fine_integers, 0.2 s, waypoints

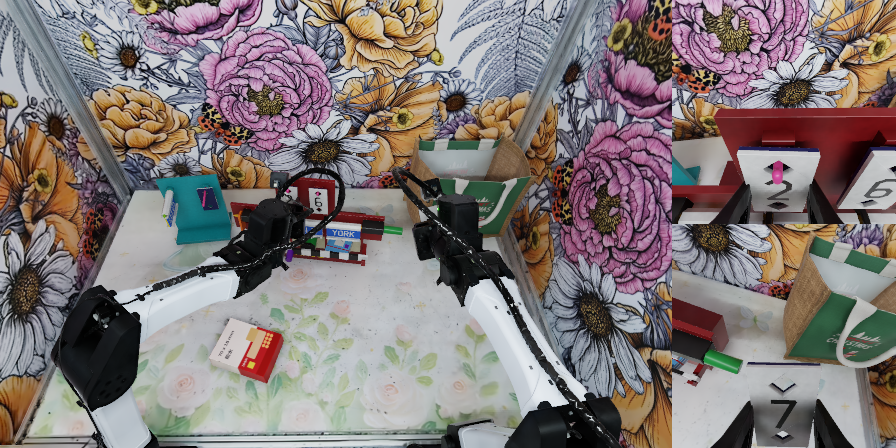R 395 -269 257, 84 -1 -53, 12 -97 22, 40. L 471 40 250, 96 -12 -24, -12 -99 -1, 39. Camera -135 -58 885, 65 -1 -76, -1 -100 1
39484,-26861,25736,26198,3249,14390,3979,47101,3951,25039,24148,-1643,18982,3942

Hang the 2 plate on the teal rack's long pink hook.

39464,-26849,25745,26198,3250,14379,2869,45732,3869,27028,23818,-1459,19203,2862
